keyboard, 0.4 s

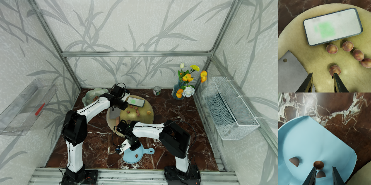R -65 848 268, -10 99 -9, -55 2 83, 30. L -129 769 551, 27 87 41, 85 -1 -53, 35. Camera 888, -2 75 67, 100 2 0

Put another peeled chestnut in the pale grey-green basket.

R> a1 x1 L> d17 f13 s10 k1 e1 j1 x1
